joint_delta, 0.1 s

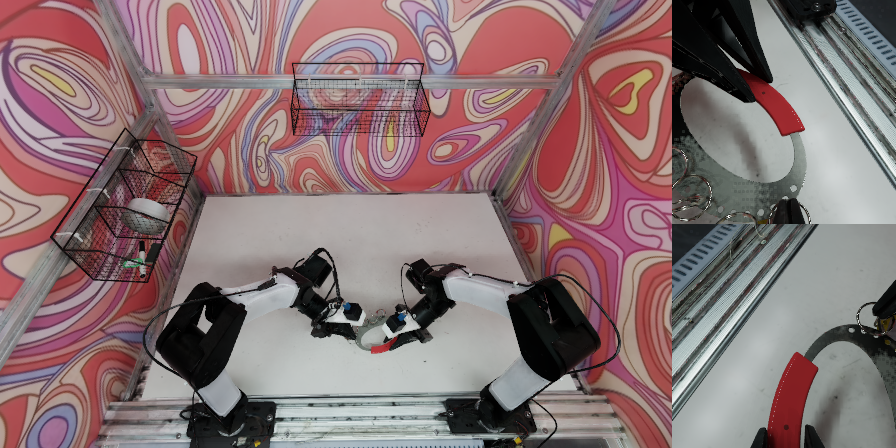R joints 28 96 50 -52 -52 -96, 150 -80 75, -42 67 -61, 87 49 -5, 18. L joints -36 95 52 -35 54 71, 168 20 88, -37 -73 -58, -91 40 7, 1. Camera -118 59 880, 63 0 -77, -1 -100 0

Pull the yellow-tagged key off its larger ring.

R488566535545507480482 L508549515532438518499
